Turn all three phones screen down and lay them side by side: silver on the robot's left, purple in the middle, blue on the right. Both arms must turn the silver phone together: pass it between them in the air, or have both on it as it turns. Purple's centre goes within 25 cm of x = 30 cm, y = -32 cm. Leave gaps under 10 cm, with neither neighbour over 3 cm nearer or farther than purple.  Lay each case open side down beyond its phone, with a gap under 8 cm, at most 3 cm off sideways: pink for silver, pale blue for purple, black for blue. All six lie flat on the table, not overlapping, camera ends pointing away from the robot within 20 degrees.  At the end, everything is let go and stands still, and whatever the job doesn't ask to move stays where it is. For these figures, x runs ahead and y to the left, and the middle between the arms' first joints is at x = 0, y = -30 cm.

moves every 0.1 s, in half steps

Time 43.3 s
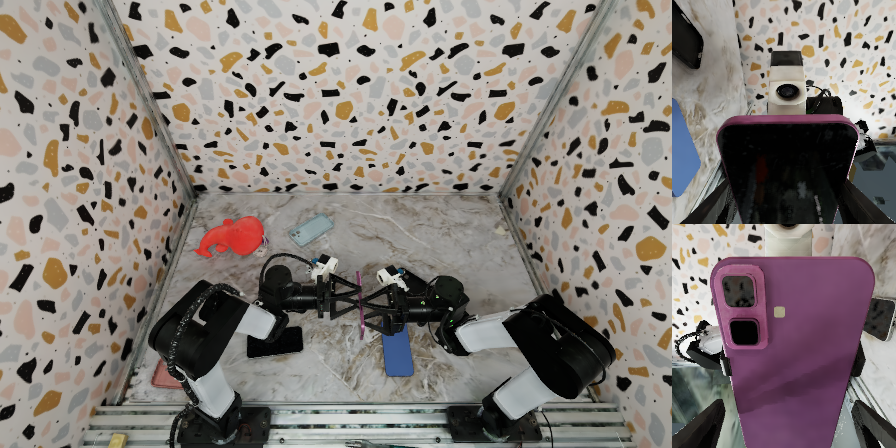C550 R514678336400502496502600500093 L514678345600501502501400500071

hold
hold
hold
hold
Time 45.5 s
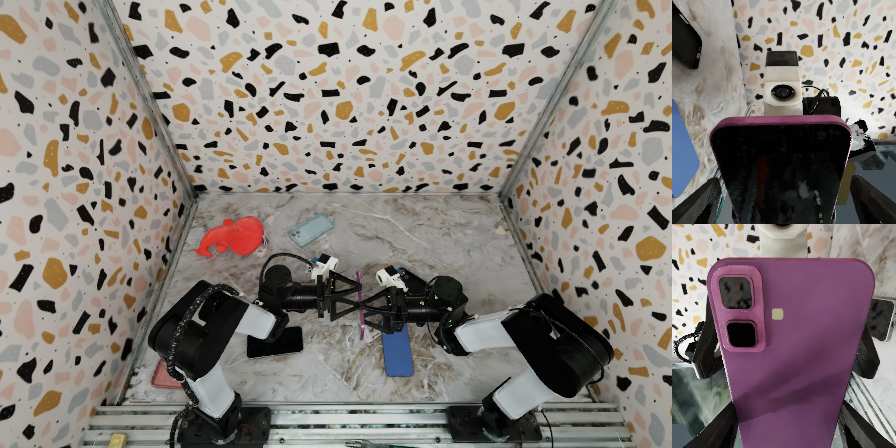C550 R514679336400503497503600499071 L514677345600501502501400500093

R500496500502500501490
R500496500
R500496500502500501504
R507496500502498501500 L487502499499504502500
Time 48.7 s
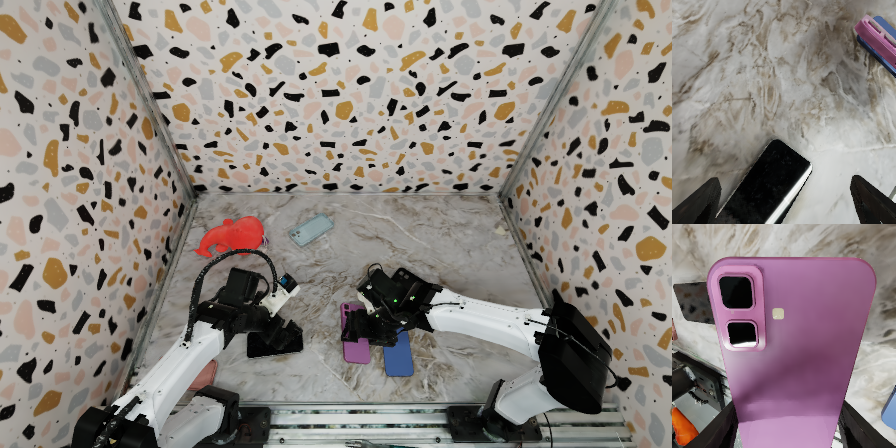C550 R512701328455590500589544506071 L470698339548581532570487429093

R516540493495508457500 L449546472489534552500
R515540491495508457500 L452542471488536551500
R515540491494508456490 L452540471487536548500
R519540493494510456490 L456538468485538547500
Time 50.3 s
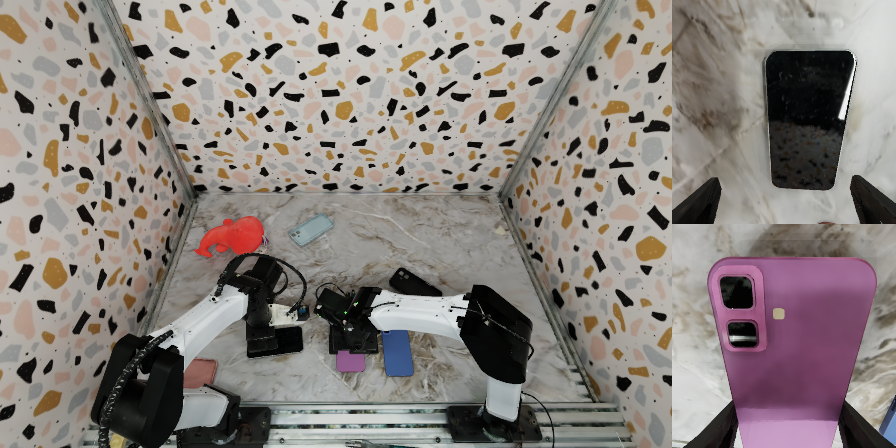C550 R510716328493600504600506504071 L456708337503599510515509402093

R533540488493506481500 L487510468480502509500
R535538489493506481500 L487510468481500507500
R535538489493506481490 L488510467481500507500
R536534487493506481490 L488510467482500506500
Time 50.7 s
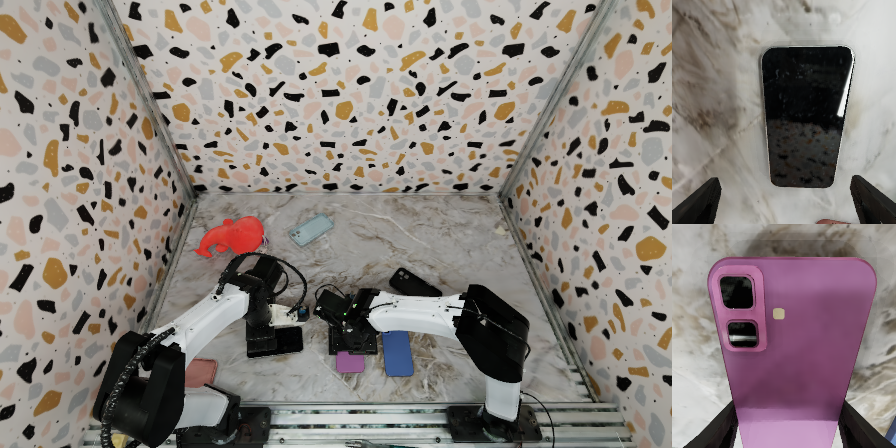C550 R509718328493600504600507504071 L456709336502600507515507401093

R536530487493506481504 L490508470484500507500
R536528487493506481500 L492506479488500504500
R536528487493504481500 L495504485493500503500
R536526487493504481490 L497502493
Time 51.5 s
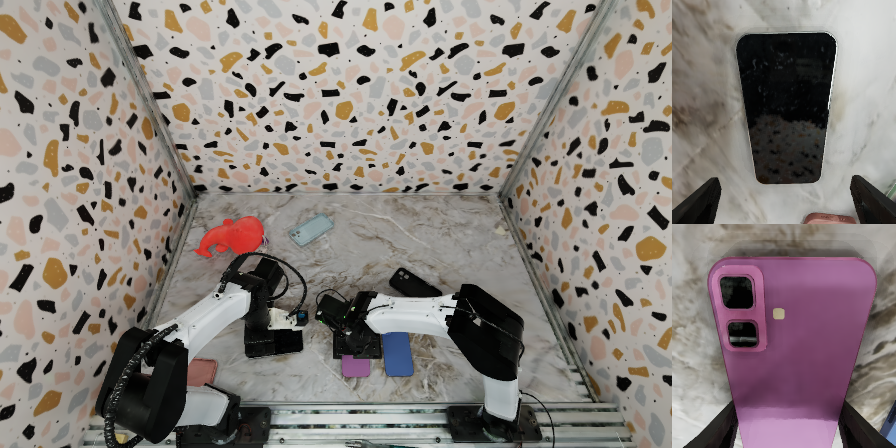C550 R514721326501600501600499502071 L455709334500600502514502401093

R503500499
R500498500500500500490
hold
R497498501499500502504
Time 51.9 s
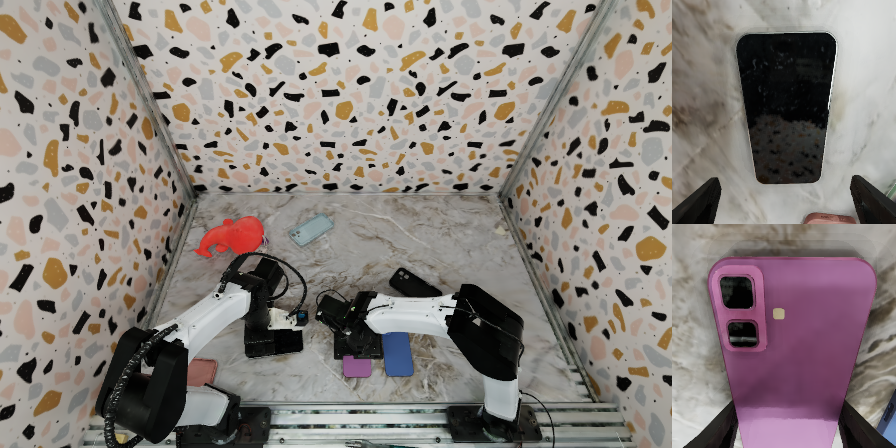C550 R514722326502600501600498502071 L455709334500600502514502401093

L501504498
L502508497
R497498501499500502490 L503514495
L502520492
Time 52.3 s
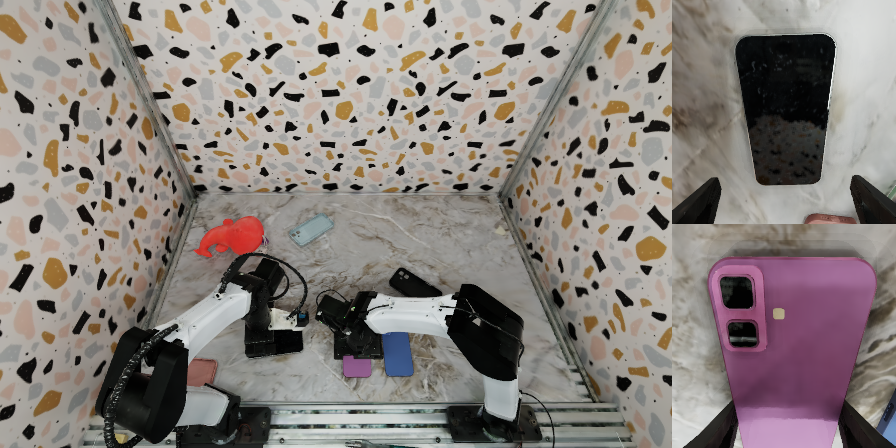C550 R514722326502600501600498502071 L455710333500600502513502401093

R497498501499500502504 L502524492498498499500
L501526494
L502522497
R497498498499500502490 L502524497
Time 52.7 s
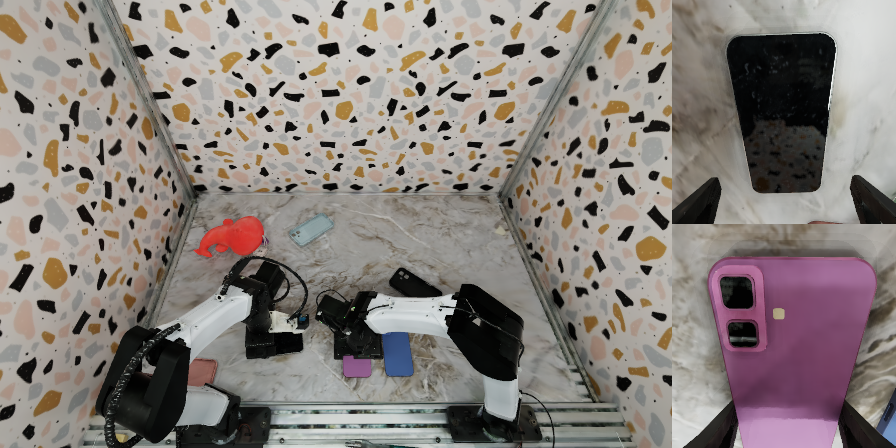C550 R514722326502600501600498502071 L455712333500600502513502401093

L500526496
R497498498499500502504 L501530494
L501530494
L502530497
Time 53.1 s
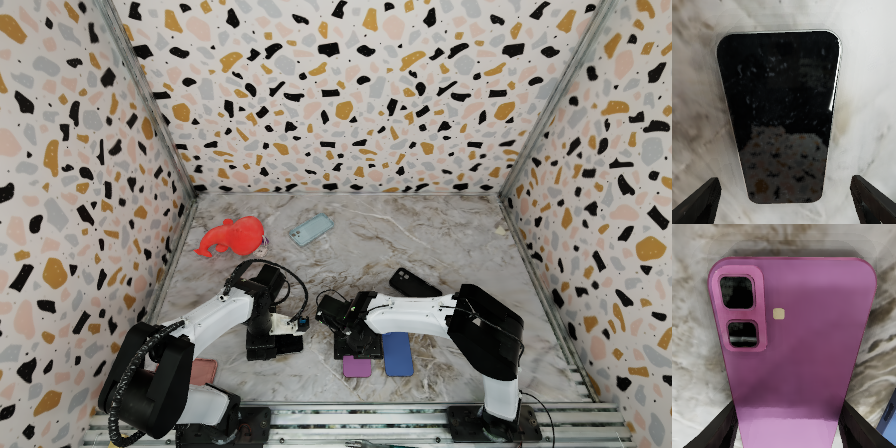C550 R514722326502600501600498502071 L455715333500600502513502401093

R498498499500500500490 L502526497
L502526497
R499498502500500500504 L502526497
L500526496
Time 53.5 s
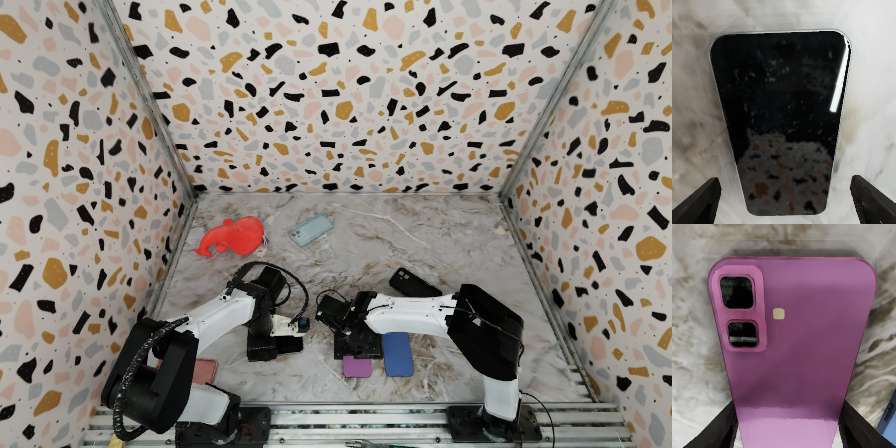C550 R514721326501600501600498502071 L455717333500600502513502401093

L500528496
R498500499500500500490 L500528496
L500526496
R499500502500500500504 L500526496
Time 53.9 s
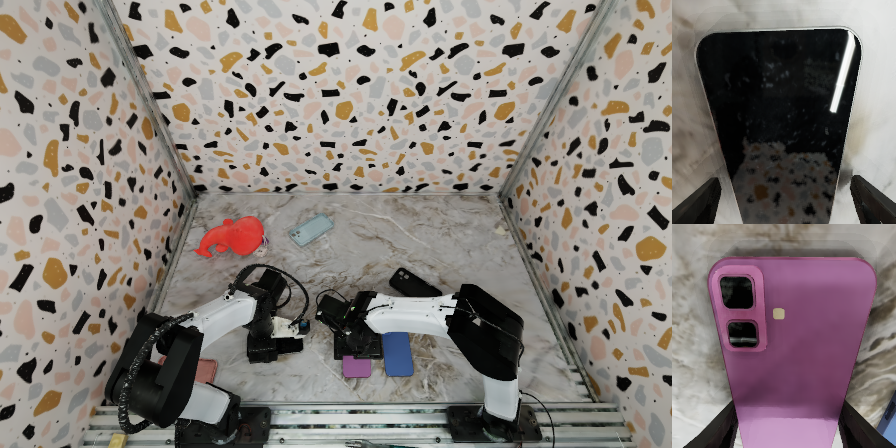C550 R514721326501600500600499502071 L455720333500600502513502401093

L500526496
L500526496
R500502500502500501490 L501526494
L500500500500500500500
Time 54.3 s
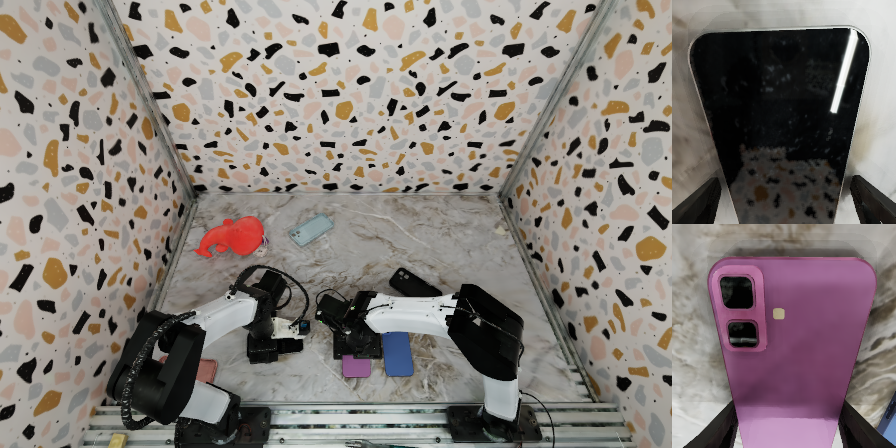C550 R514721326501600500600499502071 L455721333500600502513502401093

R502502501500500500504
L500498500
hold
R500498500500498500524 L500500500500500500471
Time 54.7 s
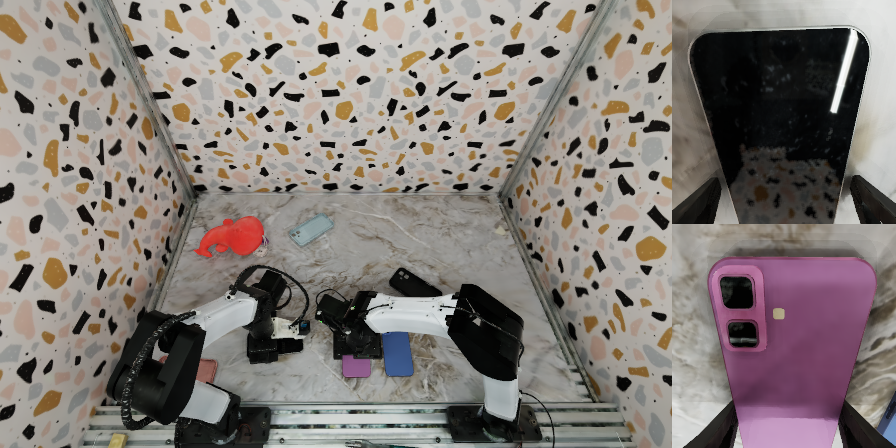C550 R514721326501600500600499502075 L455721333500600502513502401086

R500494500500500500524 L500498500500500500471
R500494500500500500514 L502498501500500500485
R500494500 L502500501500500500493
R499478502502500504500 L502500501500500500493
R495462504505500508500 L501498503500500500493
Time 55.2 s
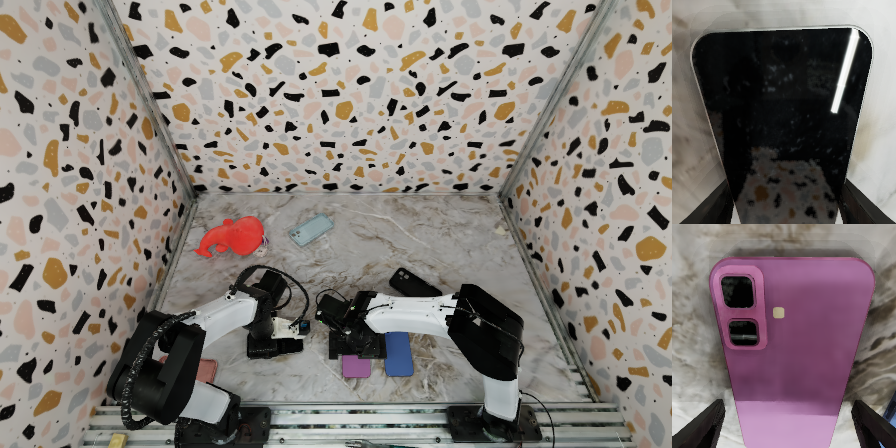C550 R514721326501600500600499502093 L455721333500600502513502401072

R490424505508500514500 L501478503
R486390508511500521500 L501458503
R489398507508502521500 L501432503
R497426505505504519500 L501412503504500498490
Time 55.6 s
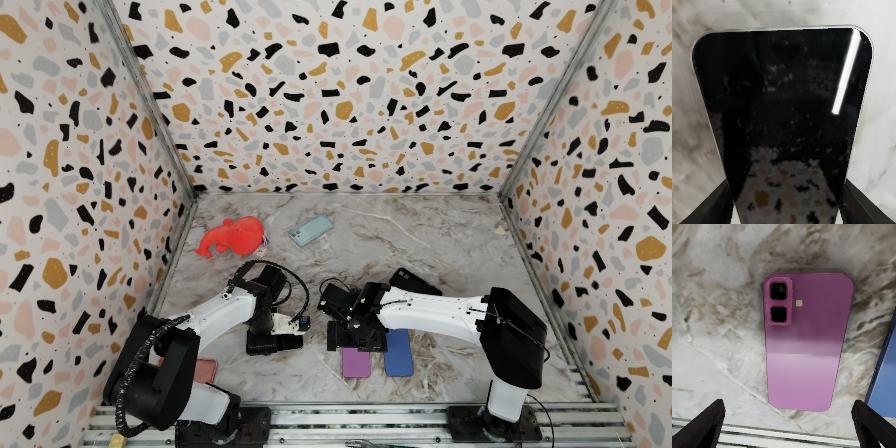C550 R511707327491599505600509502093 L455715334500600503513503401072

R507462500497506512500 L499418497
R512476500492510516500 L503436490503506495490
R513472501491514523500 L510454487507512493490
R512466500490516531500 L522462490514520485490
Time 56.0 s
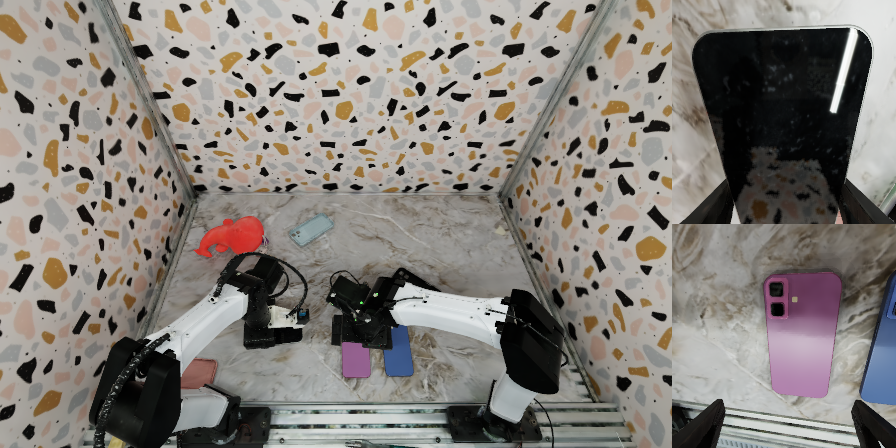C550 R513703328484599503599516497093 L456705334502600507511507401071

R503462502492516537500 L533460499523528477490
R498464503490516539500 L542462507528532470490
R495468504491514541500 L547466508530534469490
R494470506491514541500 L555472510530536469490
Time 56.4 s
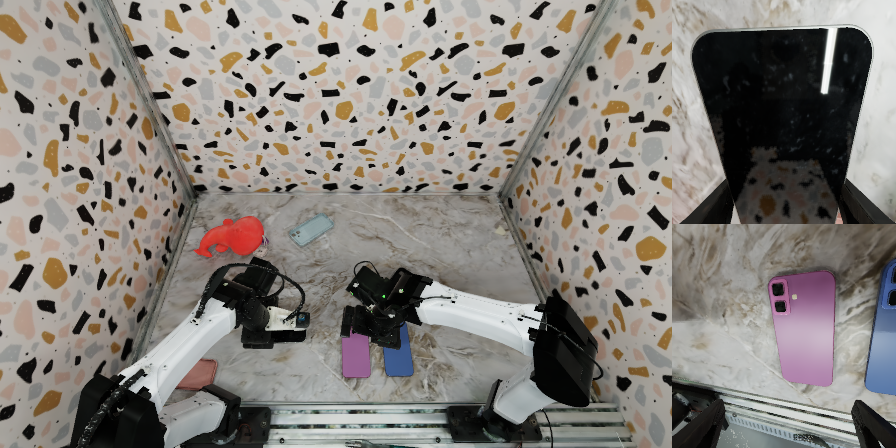C550 R516699328469595501594531487093 L460699334514597520498520402071

R494468506493512542500 L562472514531538468490
R493464507494510545500 L567470520535538465490
R492464509495510546500 L571468522536538464490
R492464509494508548500 L574464524539538463490
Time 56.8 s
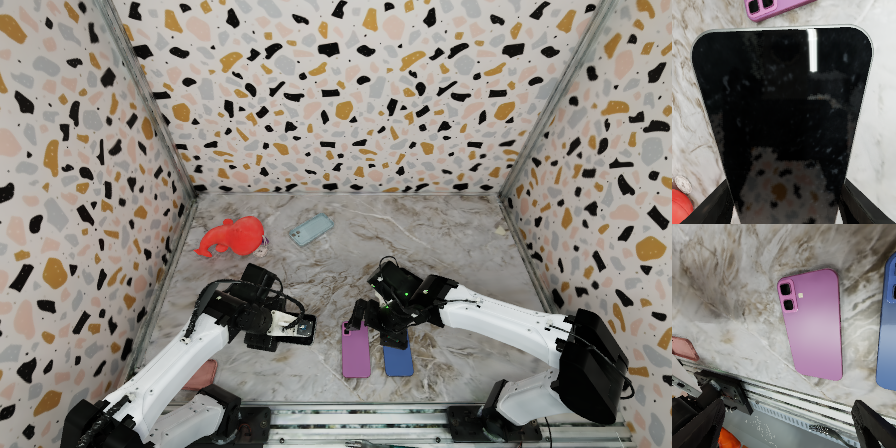C550 R518695330453588501586546479093 L467696335530591528485534407071

R489464510496506549500 L579460527540538461490
R489462510498504550500 L583458529541538459490
R489460510499504548500 L585456530541538459490
R488458509500502549500 L586452531544540459490
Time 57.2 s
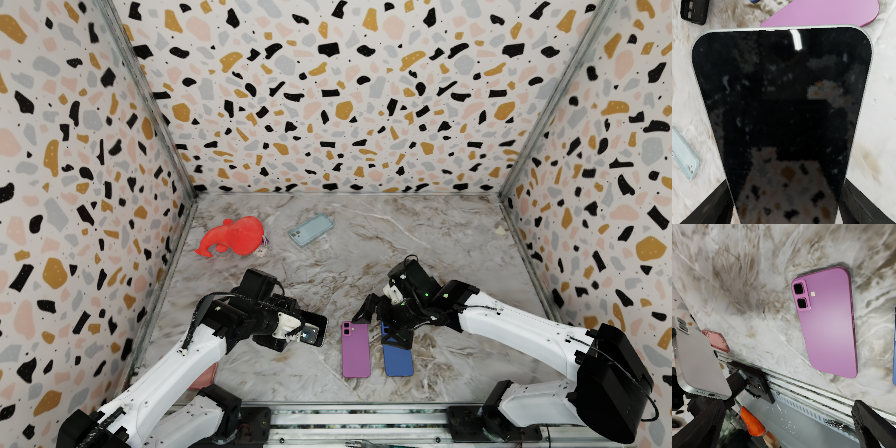C550 R520692331437578501574561472093 L475694336546582534476548416071

R488458512502500550500 L589448531545540457490
R489458510504498551500 L589444531548540456490
R491456511505496553500 L590440529549540455490
R489454510509494555500 L588436528550540453490
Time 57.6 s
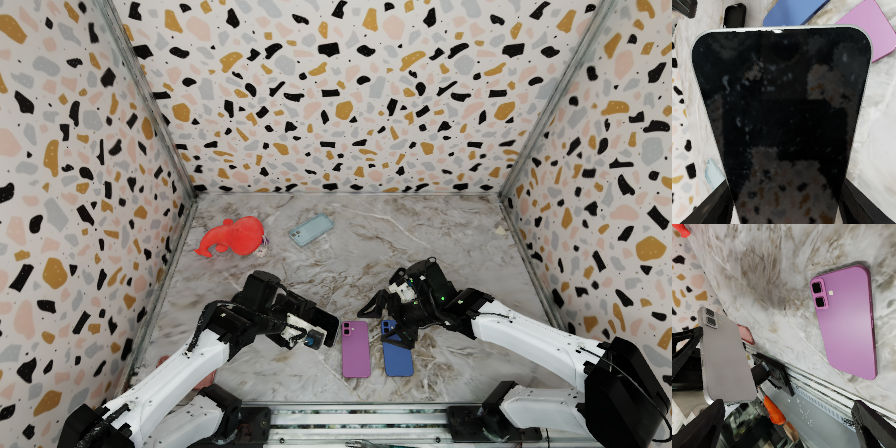C550 R521690332423564503560573468093 L485692339563569536471564429071

R491452511511492556500 L588436528550542453490
R492452509513490555500 L587436527550542453490
R492448509516490554500 L584432523551542454490
R493446507519488554500 L582428519552542452490
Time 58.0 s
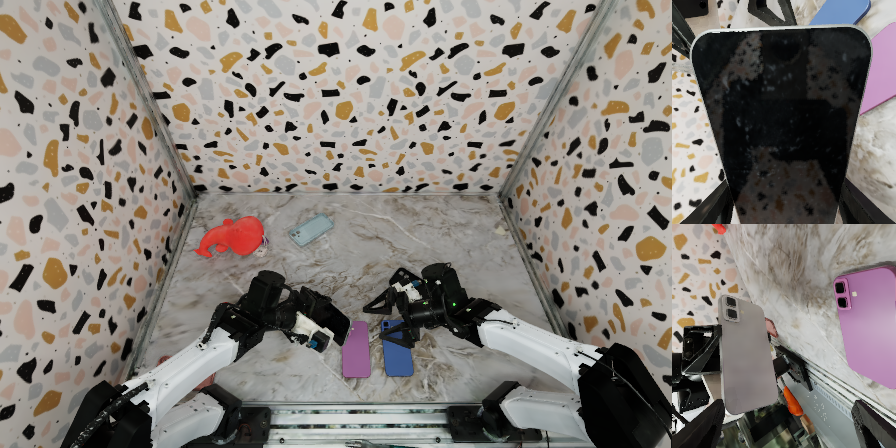C550 R522689334412547503544584468093 L494690342577554533471577443071

R494444506522486553500 L578424517555544452490
R497444505524482552500 L573426514555544452490
R498450503526480549500 L568424511555544452490
R496458500524484538500 L551428505547534461490
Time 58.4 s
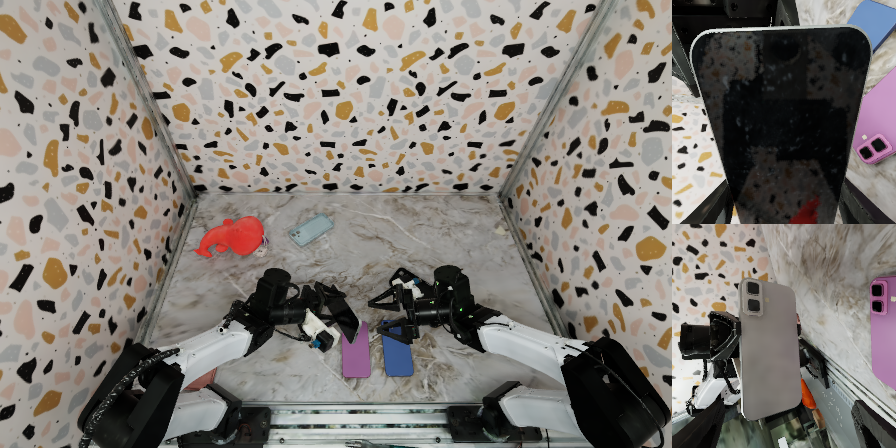C550 R522685336404529502527592473093 L503688345589537527475588459071

R498458496526482534500 L544426501547534461490
R499458495529482534500 L540428496547534461490
R502466497526484530500 L535440496542530465490
R504470493526484527500 L529444492541530467490
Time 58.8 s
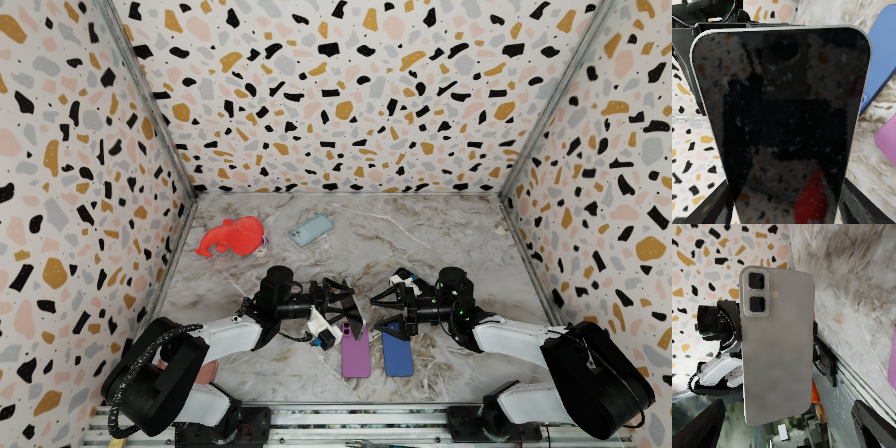C550 R522683337402517499517596480093 L509685346595524520482595473071

R505468491528484527500 L524442491541528467490
R507468493530484528500 L522444490541530467490
R506474490525486520500 L515448491536524472490
R506472490528486519500 L514446492537524471490
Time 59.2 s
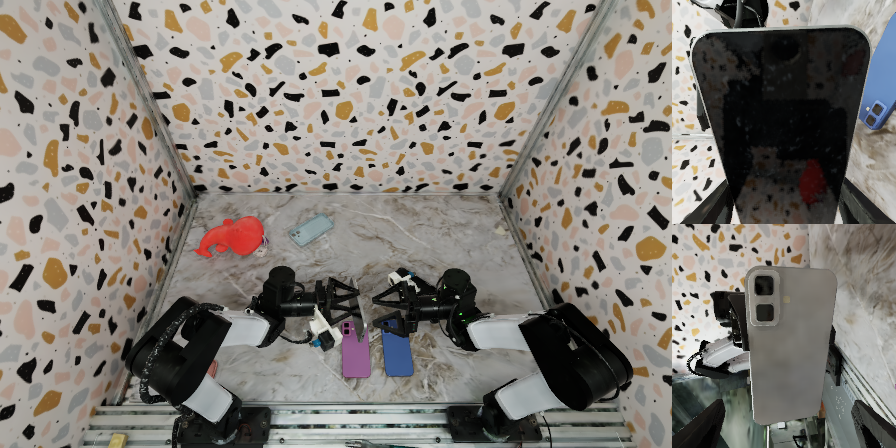C550 R522682338400508495509599487093 L512684346598513511489598484071

R507470488531484519500 L516442493540526468490
R506478490526486516500 L512448496536522472490
R506482490520490512500 L507446497530516478490
R505480489520494510500 L502442497526510481490
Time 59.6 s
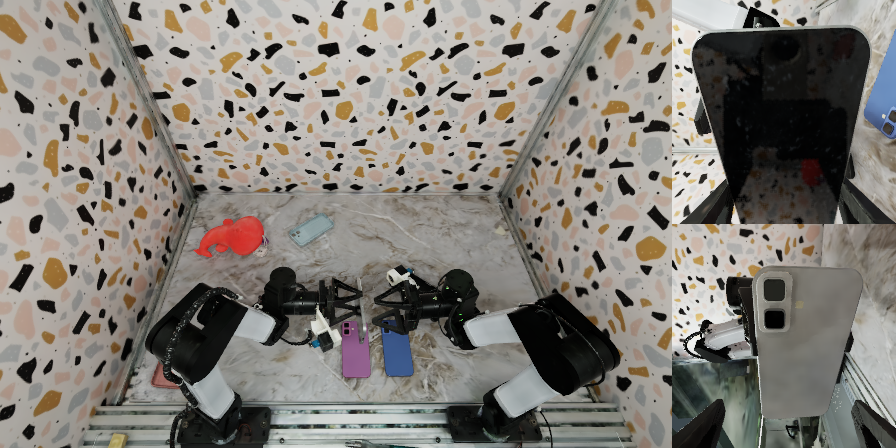C550 R522680337401504490504600493093 L514683345600506504494600492071

R505484491516496508500 L500448500521506485490
R506490494513496506500 L498458499517504487490
R506492494510498503500 L497462501514504488490
R503496495507498504500 L499466502513504489490
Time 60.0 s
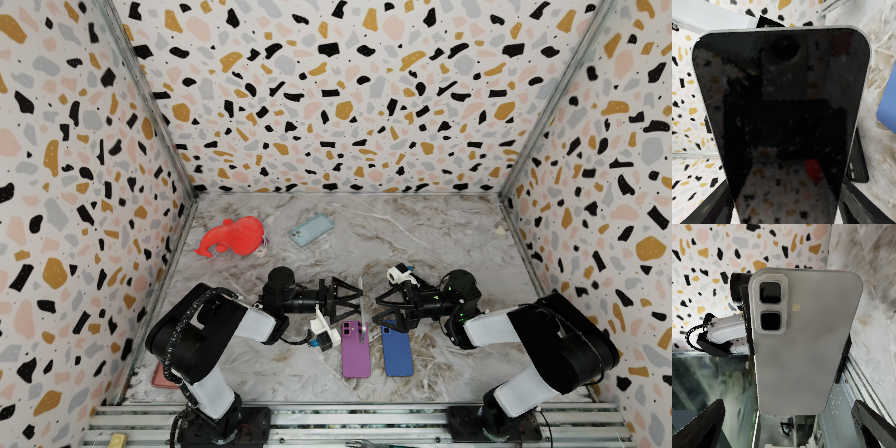C550 R522678337401502489502600498093 L514680344600502502498600496071

R503498495 L498472503511502493490
L498484503508500495490
L499494502
L499496502
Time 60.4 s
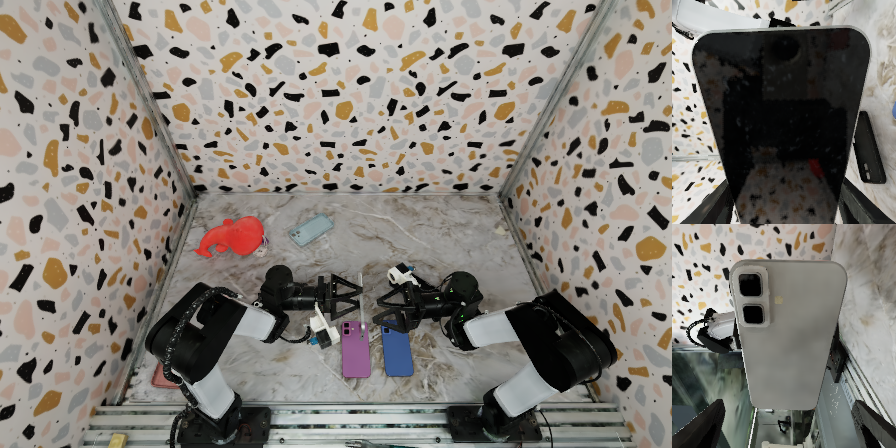C550 R523678336401501488501600500093 L514677345600499501501600501071

hold
hold
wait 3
R486498501497504498500
R474494501497508498500
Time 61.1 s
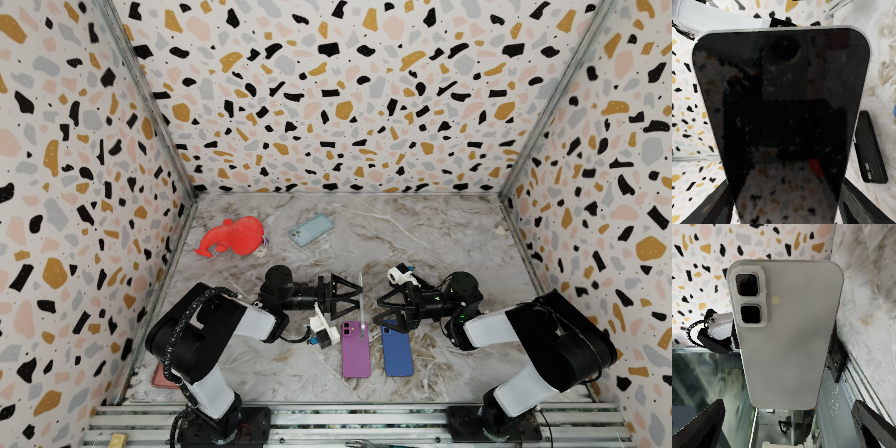C550 R522678336401501489501600499093 L514677345600499501501600501071

R471492501497508498500
R470488503501510498500
R473490507503512499500
R471490508504512500500
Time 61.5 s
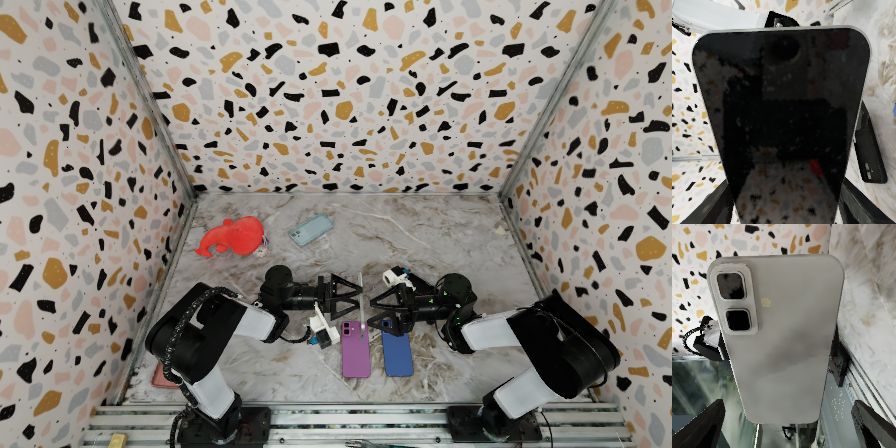C550 R519679335400502491503600496093 L514677345600499501501600501071

R473490509504510500500
R476488509506510501500
R476488509506510501500
R476486509506510501500
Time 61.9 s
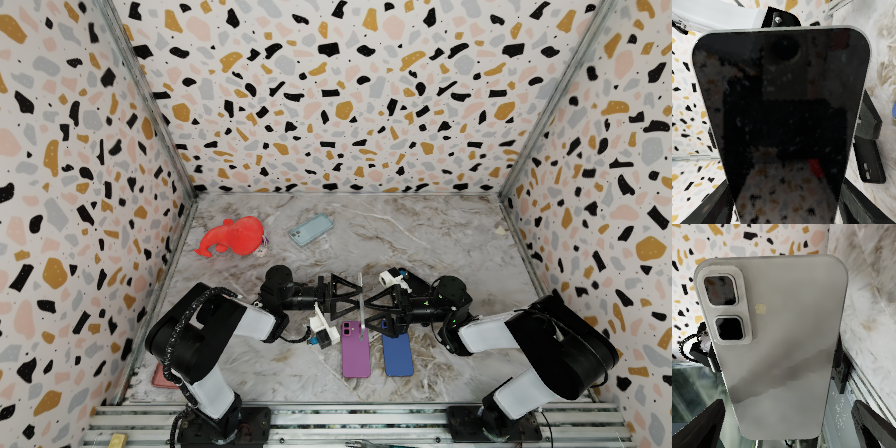C550 R516679335400503495503600495093 L514677345600499501501600500071

R480486509508508502500
R485486509508506502500
R490484508508506502500
R491484506508504502500
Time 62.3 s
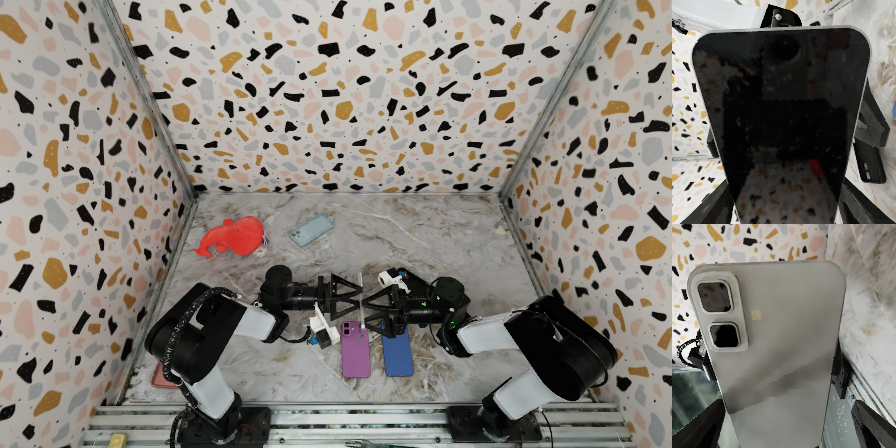C550 R515679336400503497504600495093 L514677345600499501501600500071

R491484504508502502500
R491484504508500502500
R493484503508500502500
R495484504508502502500
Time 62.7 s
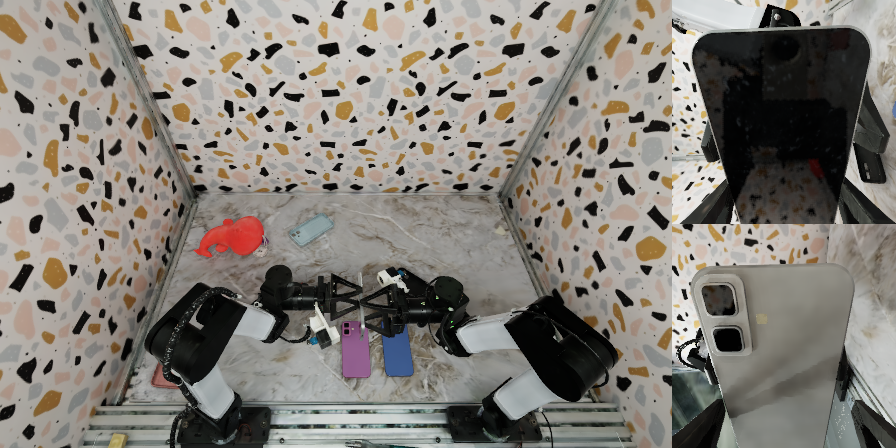C550 R514678336400503498503600497093 L514677345600499501501600500071

R498488503
R497494501
hold
hold
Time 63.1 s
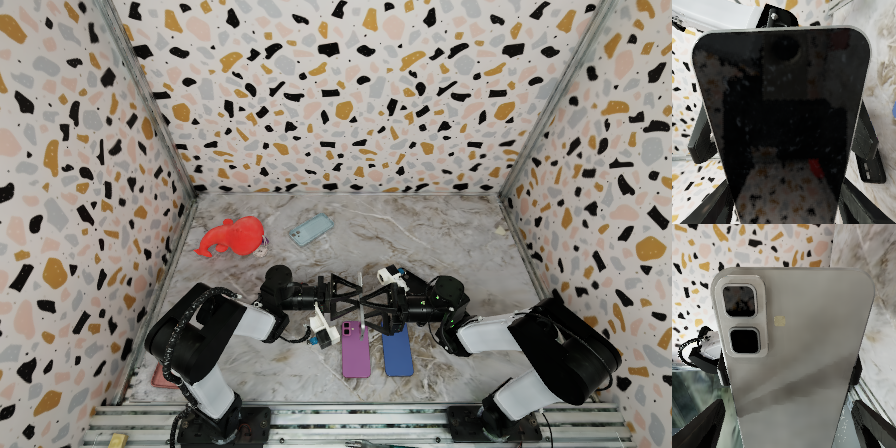C550 R514677336400503499503600499093 L514677345600499501501600500071

hold
hold
R500502500500498500470
R500502500500498500470
R500502500500498500485
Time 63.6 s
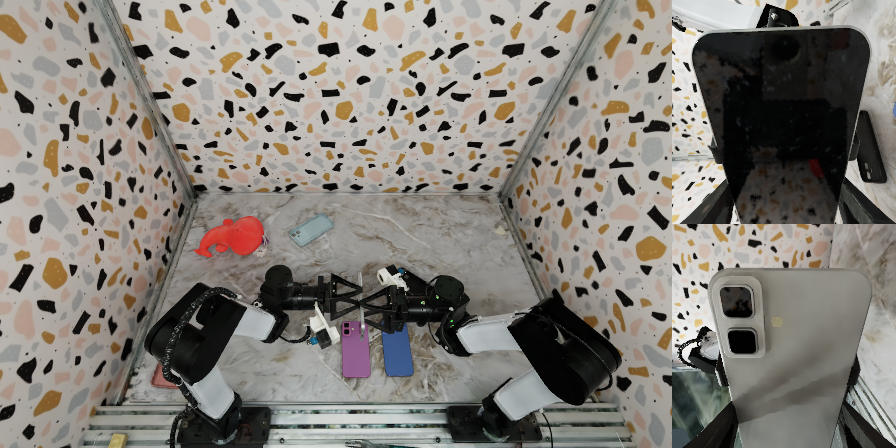C550 R514677336400503499503600499071 L514677345600499501501600501071

R500500500500500500494
R502500501500500500494
R502500501500500500493
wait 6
L500502500500500500523
L500502500500500500523
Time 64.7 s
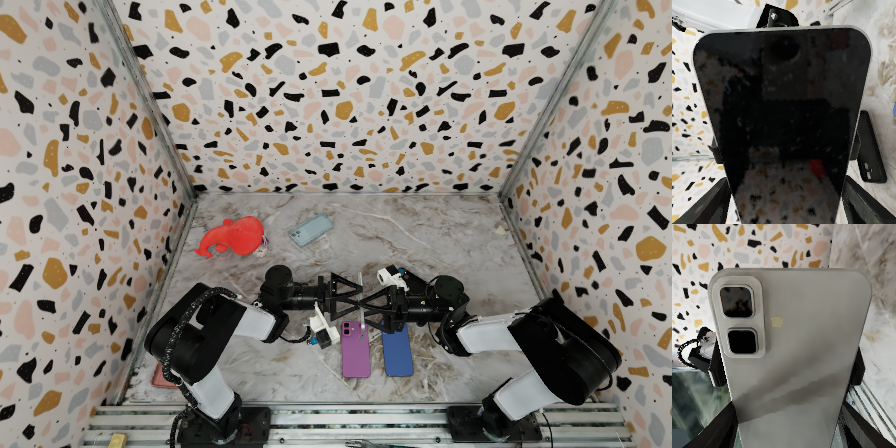C550 R514678336400503499503600498071 L514677345600499501501600501085

L500502500500500500515
hold
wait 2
R507498500501496503490 L487504499499504502500
R514498499501494503490 L473504498499508502500
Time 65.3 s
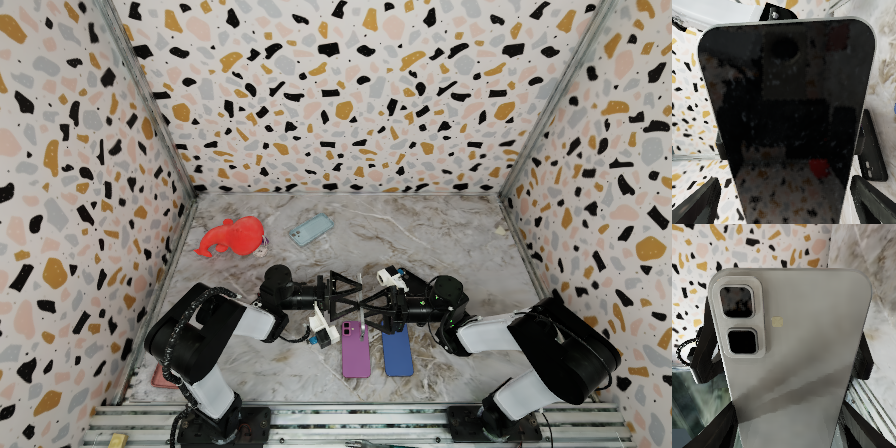C550 R514678336400503497503600497071 L513677346600499501501600501093

R512498500501494498504 L458504496497508501500
R505498499501496494500 L451504489497510501500
R496500495504498486490 L458502481489504503500
R494500494504500482490 L464498478482498503500
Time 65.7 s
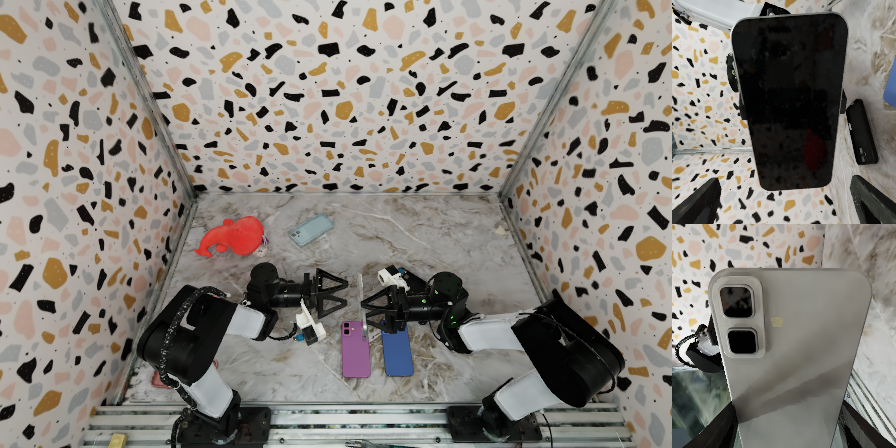C550 R515678336400507496507600497071 L506676347600499503501600502093

R491506495505500477504 L470498477467490504500
R489518495501502472500 L468506483453484504500
R489528495497502470490 L467514489443476505500
R490532494497504470490 L465518495439472505500
